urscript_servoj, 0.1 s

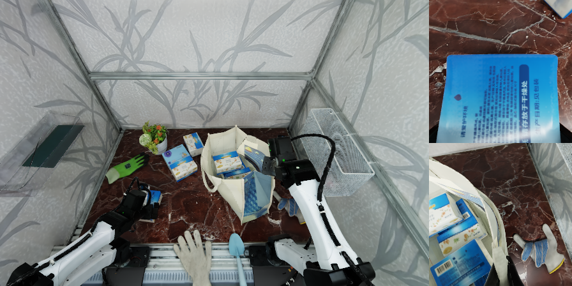R joints 11 63 71 -63 16 18, 272 -301 273, 60 -17 -78, -23 -97 3, 8. L joints -23 46 12 -21 -11 -14, 205 252 38, 58 -4 -81, -9 -100 -2, 94. Camera -124 -60 881, 65 -1 -76, -1 -100 0
servoj([0.1864, 1.0929, 1.2464, -1.1042, 0.2720, 0.3161]) # right
rq_move(235) # right
servoj([-0.3948, 0.8075, 0.2057, -0.3622, -0.1903, -0.2504]) # left
rq_move(1) # left

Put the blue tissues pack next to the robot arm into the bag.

rq_move(254) # right
servoj([-0.3919, 0.8055, 0.2041, -0.3568, -0.1704, -0.2525]) # left
